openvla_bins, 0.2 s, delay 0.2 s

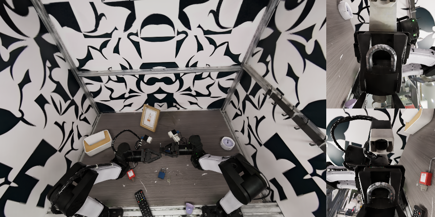R -6 233 706, -100 5 1, 3 49 87, 31. L -23 258 694, 100 -1 1, 0 -50 -87, 31. Camera 877, -2 -70 -72

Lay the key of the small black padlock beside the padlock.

128 128 128 128 128 128 0 128 128 128 129 128 128 44
